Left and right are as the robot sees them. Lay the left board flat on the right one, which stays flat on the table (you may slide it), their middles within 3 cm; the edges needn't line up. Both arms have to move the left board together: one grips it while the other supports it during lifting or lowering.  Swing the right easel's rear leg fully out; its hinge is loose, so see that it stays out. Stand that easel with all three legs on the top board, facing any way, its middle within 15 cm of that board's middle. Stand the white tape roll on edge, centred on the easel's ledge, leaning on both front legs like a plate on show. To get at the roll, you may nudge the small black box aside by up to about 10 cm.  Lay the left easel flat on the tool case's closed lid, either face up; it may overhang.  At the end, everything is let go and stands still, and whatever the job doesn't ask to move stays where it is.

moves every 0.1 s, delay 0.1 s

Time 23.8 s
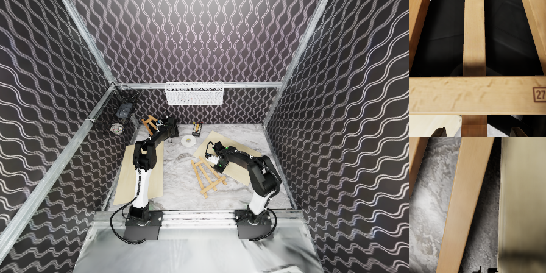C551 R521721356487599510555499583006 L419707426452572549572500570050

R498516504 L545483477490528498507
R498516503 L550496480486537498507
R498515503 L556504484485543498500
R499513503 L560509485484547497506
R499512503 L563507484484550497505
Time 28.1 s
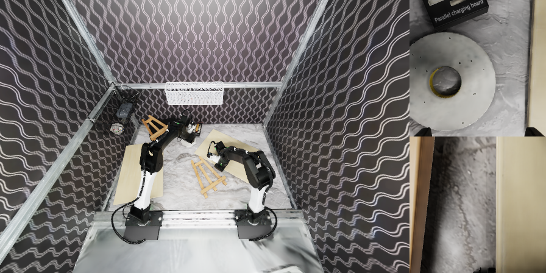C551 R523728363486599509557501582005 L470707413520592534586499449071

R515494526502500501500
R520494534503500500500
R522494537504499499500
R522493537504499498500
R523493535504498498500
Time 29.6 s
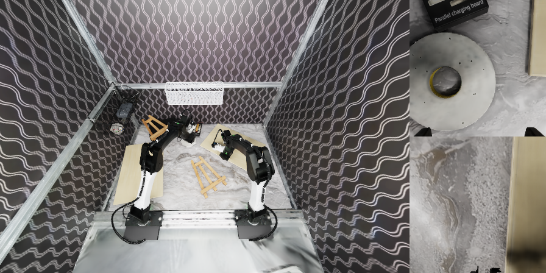C551 R529713377486598511551498586013 L470707413521592534586499449071

R461444475511464494514
R460457474512460492510
R460467474513458491515
R459469477514458492510
R458467481516457493515
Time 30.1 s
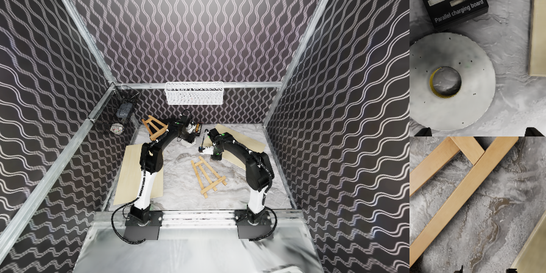C551 R510702367488598516503485599036 L470707413521592534586499449071

R458464482517457494510
R461464485517460495508
R464466486516463495500
R479471492512475497500
R491476498509485499500
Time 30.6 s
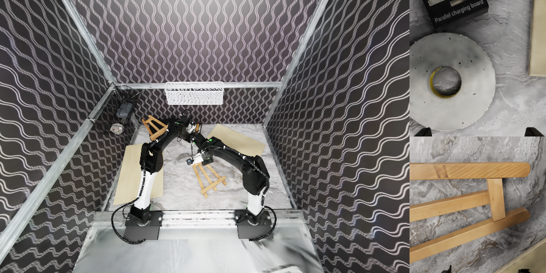C551 R493696360485596524455472585048 L470707413520592534586499449071

R500481501505493501500
R502482502504497501500
R502482501504498502500
R502482501503499502500
R501483501503499503500
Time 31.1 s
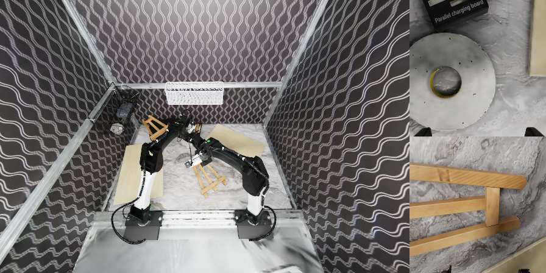C551 R493695360485596525450471581048 L470707413521592534586499449071

R501486501502500502500
R501493500
hold
R501503499
R501503499
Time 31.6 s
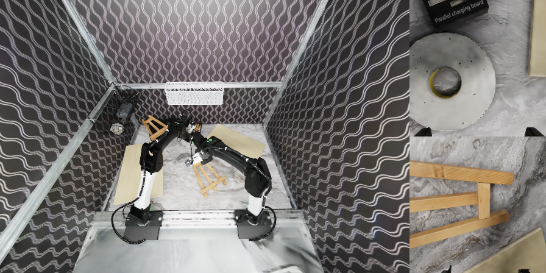C551 R493690360483595528450468581048 L470707413521592534586499449071

R500502499
R500502500
R500502500
R500502500
R500502500
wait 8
R497512504497500498500
R494522508495500497500
R489539515490499494500
R486551519486499491500
R486556518485499491500
R488556513485498492500
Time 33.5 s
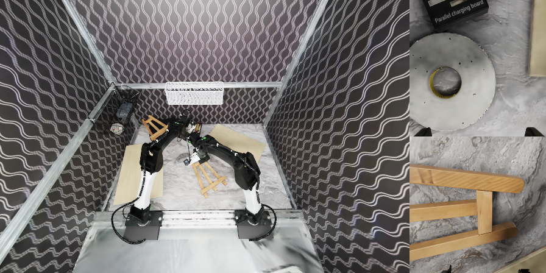C551 R489706368492598517450481584048 L470707413521592534586499449071

R494549504488498495500
R496543499492498497500
R498532496495498499500
R497525497498498500500
R498520497
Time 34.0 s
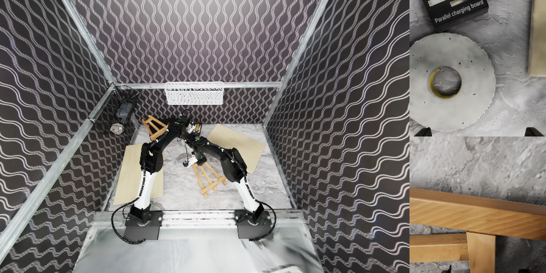C551 R488721370497600508449491586048 L470707413521592534586499449071

R498516497
R498512496
R499511496498498500500
R500511495497498500500
R500510494497498499500
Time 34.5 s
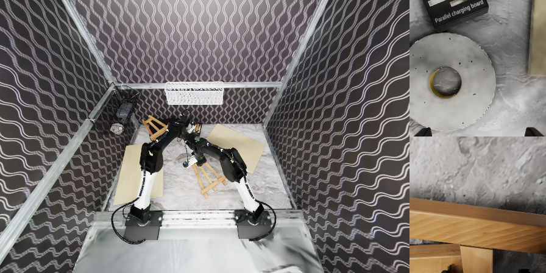C551 R487722370496600509449490585048 L470707413521592534586499449071

R500509495497498499500
R500509495497499499500
R500506496
R500504497
R500504497
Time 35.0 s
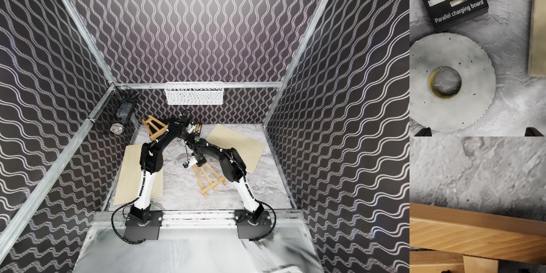C551 R487724370496600508448491585048 L470707413521592534586500449071

R500504497
R500503498
R500504498
R500503498
R500503498
R500502499499500500460
R500501500500500500460
R500500502501500500471
R500499503502500500483
R500499502502500500483
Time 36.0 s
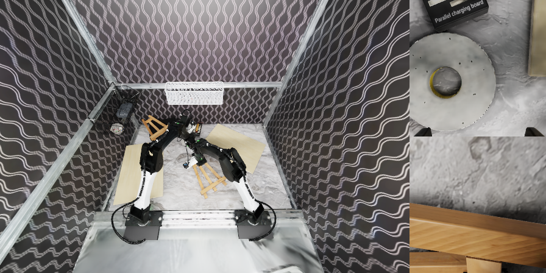C551 R488724369496600506448493585018 L470707413521592534586500449071

R500499502501500500483
R500497503
R500495503
R501490502
R500485503502501500490
R505483502502504500490
R510481502502508501490
R518482501502512500490
R525482500502516500490
R529482500502519500490
R531483501502520500490
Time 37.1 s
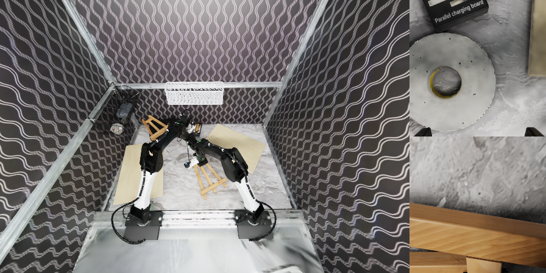C551 R492724368496600506456493590018 L470707413521592534586500449071

R531483501502521500490
R531483502502521499490
R531483502502521499490
R531483501503521499490
R530484501503520498490
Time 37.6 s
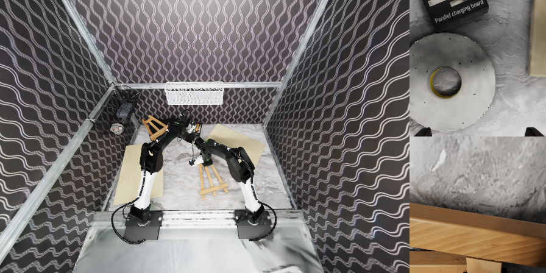C551 R501724367496600505477494597018 L470707413521592534586500449071

R530485501503520498490
R524487503503516498490
R520489503503513498490
R515492503503509498490
R512495503503506498490
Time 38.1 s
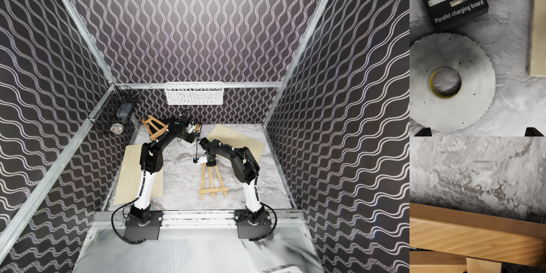C551 R507724367496600506491494599018 L470707413521592534586500449071

R511495502503505497490
R511495502503505497490
R511495502502505497490
R511495502502505497490
R511495502502505497490
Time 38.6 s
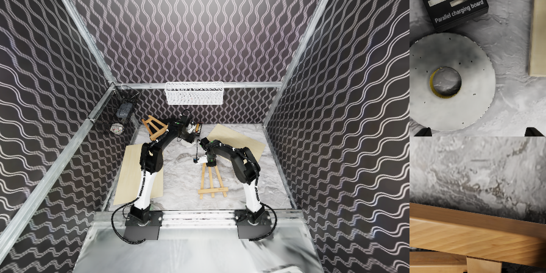C551 R507724367496600506492493599018 L470707413521592534586500449071

R511495502502505497490
R511495502502505497490
R511495502502505497490
R510495502502504497518 L501507502
R509495502501504497518 L502515504
R507494501501503498525 L505530509
R505495497499502498510 L508545512
R505485496499502498505 L508553512
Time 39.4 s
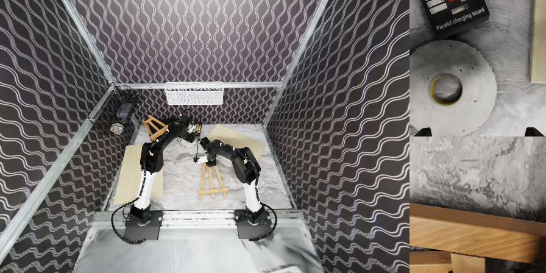C551 R507723368495600508493491599043 L471711416521591535586500449071

R506476495499502497500 L509550512
R507461495499502498500 L509534512
R504446501502503499500 L509520512
R512441507504510504510 L507511509502500499491
R522440507506517507510 L504509506501499500491
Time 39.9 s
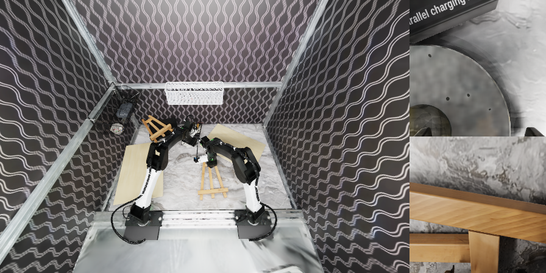C551 R508718366498600503494497600047 L473725419521592534586500449068

R540446507506528511514 L503509503500499500462
R552453508506537514509 L502509501499499501467
R557462508506542516514 L501509499499500501483
R554465511507544518510 L501509499499500501490
R550465514509544518514 L500510497498500501490
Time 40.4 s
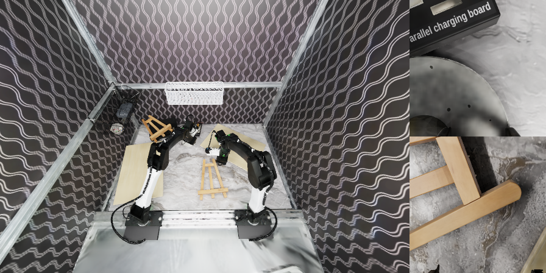C551 R529707367487599506537499593070 L474725421521591535586500449042

R548463517511544519509 L500509498498500501490
R548462517511545519513 L500509498
R549462517511545518509 L500509497
R550463517511544518512 L500509497
R550463517511543517507 L499509497
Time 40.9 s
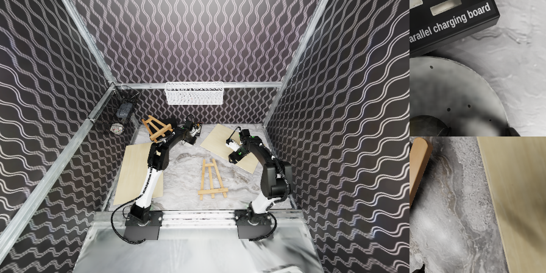C551 R551701369475594522581508558090 L474725421521591535586500449042

R538467515510534514500 L499509497
R525470513510525510500 L500508497
R511474511509514505500 L499508497
R504477509509508502500 L499508497
R502477508509505500500 L499508496
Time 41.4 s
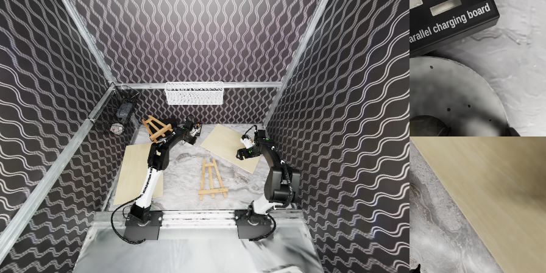C551 R562698371472591531593518531093 L474725421521591535586500449042

R503478508509504499500 L499508496
R504478507509503499500 L499508496
R503478507509503499500 L499508496
R503480507508502499500 L499508497
R503487505505502499500 L499508497
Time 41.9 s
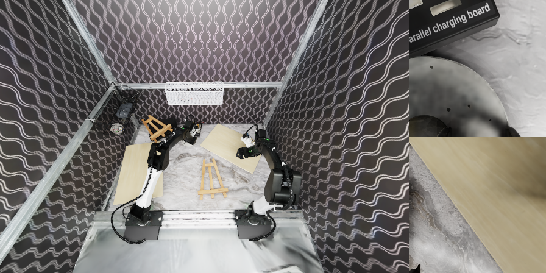C551 R562694372473589537594516530093 L474725421521591535586500449042

R503495504 L499508496
R503498503 L499508496
R502498503 L499508497
R502498503 L499508497
R502498502 L499508496
R502499502 L499508496
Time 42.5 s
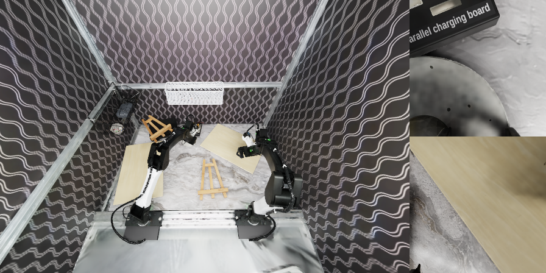C551 R562692373473588539594516529093 L474725421521591535586500449042

L499508496
L499508496
L499508496
L499508496
L499508497
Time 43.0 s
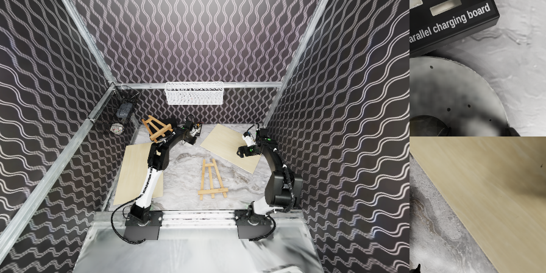C551 R562692373474588539594515529093 L474725421521591535586500449042

L498501495
L498495494
L496482492
L495469489
L498452482498499500490
L501435477
L512427463501497499490
L522422454504496498490
L533430444506494497490
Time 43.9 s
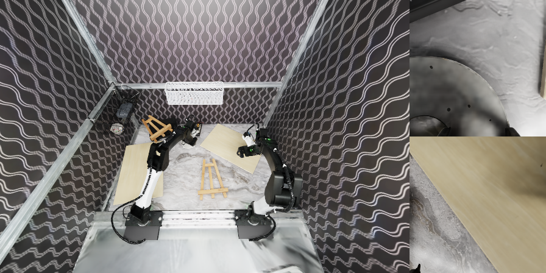C551 R562692373474588539594515529093 L476719410516595528587500450042

L538443440507492496490
L538458439507490496490
L536466442508488495490
L535466446509487494490
L536463449510486493490
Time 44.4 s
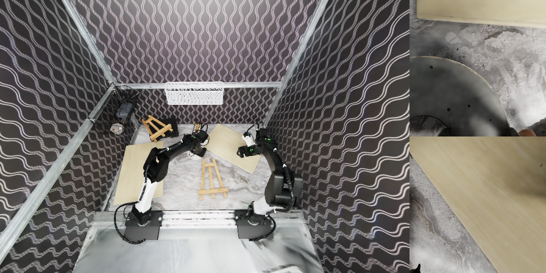C551 R562692373474588539594515529093 L493715380512596526588502453041

L537460449510486493490
L537460448510486492490
L535463446508485493490
L533466445507485493490
L530467447506485494490
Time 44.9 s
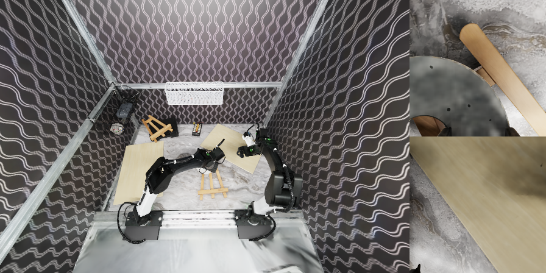C551 R562692373474588539594515529093 L511714353511594532592503461041

L528468450506485495490
L518469470505487495490
L506476488504489497490
L494483501503491499490
L489483510504493500490
